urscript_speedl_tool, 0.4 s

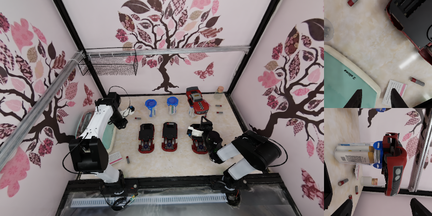R 243 713 489, -6 8 100, -2 -100 7, 75. L -268 679 452, 0 98 18, 72 13 -68, 39. Camera 860, -2 76 65, 100 3 0

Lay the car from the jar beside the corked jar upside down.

speedl(in_tool([0.002, -0.002, 0.003, 0.00, 0.00, 0.01]), a=5) # right
rq_move(45) # right
speedl(in_tool([0.000, 0.000, 0.000, 0.00, 0.00, 0.00]), a=5) # left
rq_move(147) # left
